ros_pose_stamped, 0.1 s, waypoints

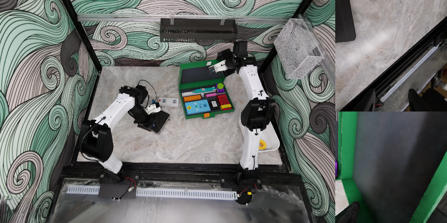R 608 -229 214, 70 23 -68, 58 38 72, 90. L 204 137 152, -30 -48 -82, -34 -75 57, 45. Camera -159 45 956, 50 3 -86, 3 -100 -1
right_pose: {position: {x: 0.6084, y: -0.2294, z: 0.2138}, orientation: {x: 0.468, y: 0.787, z: 0.303, w: 0.263}}
right_gripper: {position: 0.0901}
left_pose: {position: {x: 0.2041, y: 0.1372, z: 0.1516}, orientation: {x: 0.930, y: -0.212, z: -0.098, w: 0.283}}
left_gripper: {position: 0.0449}

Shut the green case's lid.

right_pose: {position: {x: 0.5638, y: -0.2409, z: 0.2138}, orientation: {x: 0.476, y: 0.796, z: 0.282, w: 0.244}}
right_gripper: {position: 0.0902}
left_pose: {position: {x: 0.2040, y: 0.1371, z: 0.1509}, orientation: {x: 0.930, y: -0.211, z: -0.101, w: 0.284}}
left_gripper: {position: 0.0446}
